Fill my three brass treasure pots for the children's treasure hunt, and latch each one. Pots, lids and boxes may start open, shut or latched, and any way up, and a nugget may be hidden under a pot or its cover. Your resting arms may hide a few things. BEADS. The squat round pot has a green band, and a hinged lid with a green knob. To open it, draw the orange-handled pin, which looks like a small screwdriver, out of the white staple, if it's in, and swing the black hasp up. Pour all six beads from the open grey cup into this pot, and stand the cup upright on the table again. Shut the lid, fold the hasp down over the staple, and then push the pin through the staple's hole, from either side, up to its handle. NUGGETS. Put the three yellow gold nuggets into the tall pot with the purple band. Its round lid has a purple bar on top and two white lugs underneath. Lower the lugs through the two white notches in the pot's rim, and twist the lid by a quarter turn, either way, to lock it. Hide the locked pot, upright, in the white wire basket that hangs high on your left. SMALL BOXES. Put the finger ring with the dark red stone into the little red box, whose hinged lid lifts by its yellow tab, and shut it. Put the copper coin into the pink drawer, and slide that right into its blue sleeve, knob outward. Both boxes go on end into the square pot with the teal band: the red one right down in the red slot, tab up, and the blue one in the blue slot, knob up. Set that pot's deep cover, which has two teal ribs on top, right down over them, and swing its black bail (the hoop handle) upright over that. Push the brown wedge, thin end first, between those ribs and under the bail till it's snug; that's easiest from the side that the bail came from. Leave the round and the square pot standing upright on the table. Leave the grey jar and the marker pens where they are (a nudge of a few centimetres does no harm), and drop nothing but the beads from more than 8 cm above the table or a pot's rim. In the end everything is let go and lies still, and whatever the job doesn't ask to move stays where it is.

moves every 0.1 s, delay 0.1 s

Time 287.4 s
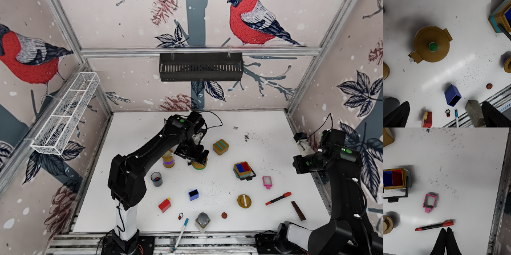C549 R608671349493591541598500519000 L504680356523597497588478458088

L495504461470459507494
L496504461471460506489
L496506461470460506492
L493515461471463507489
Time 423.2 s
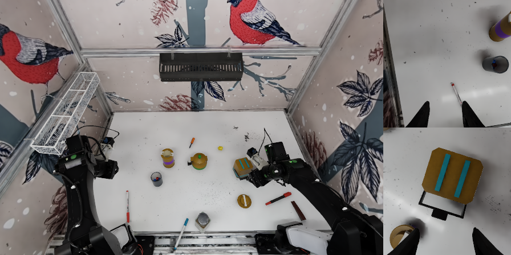C549 R573695347477592532583502555061 L420671342506591542599500485040

R498504498509487503484
R500514498513484503484
R502526497515482504484
R508551480507486503484
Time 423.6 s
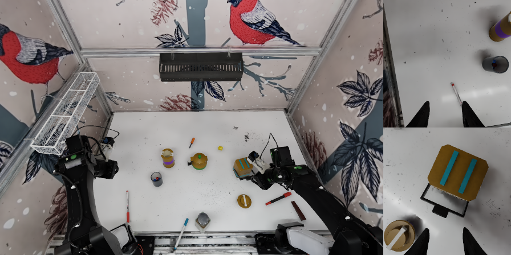C549 R574697345471589536577499564036 L420671342506591542599500485040

R511567468500490503484
R506550476499493503484
R501526490502494503487
R495504505506495502490
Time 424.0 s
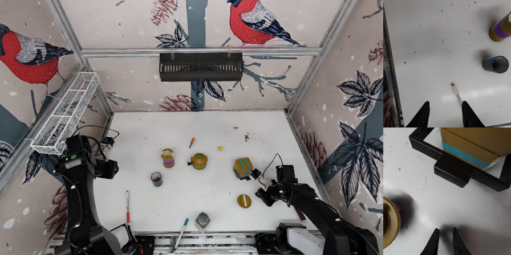C549 R579714335468589531573502569012 L420671342506591542599500485040

R495501504505496502492
R496504499501498502500
R497505497
R497505496
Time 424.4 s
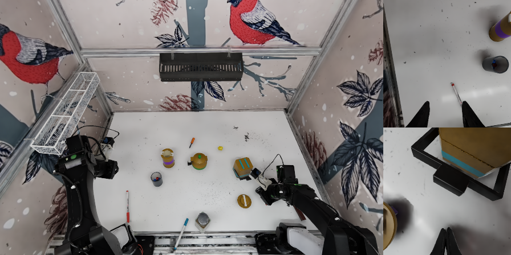C549 R578714337466587535570499571000 L420671342506591542599500485040

R498505496
R499503498
R500502499
hold
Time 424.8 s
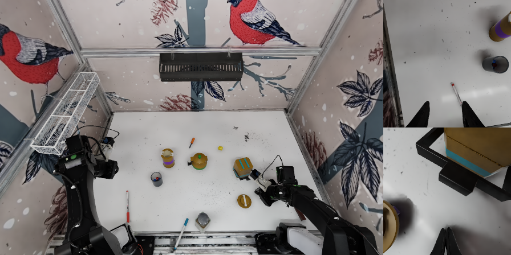C549 R578715336464587534570500572000 L420671342506591542599500485040

hold
hold
R494500511501502500500
R487499522502505500500
R481501521499503500500
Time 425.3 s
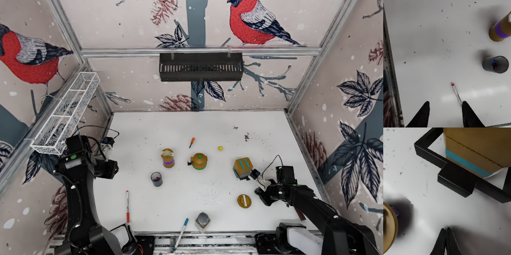C549 R576715337464587534570501572000 L420671342506591542599500485040

R480503515495502498500
R489493512495503497500
R496483510496504496500
R502473510498505497500
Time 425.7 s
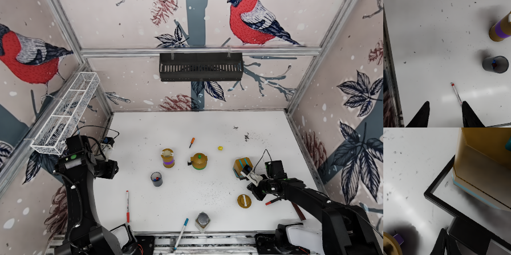C549 R569715342462587531568504574000 L420671342506591542599500485040

R502466513500504497500
R500463515501503498500
R500464515501503498500
R498466519501503498500
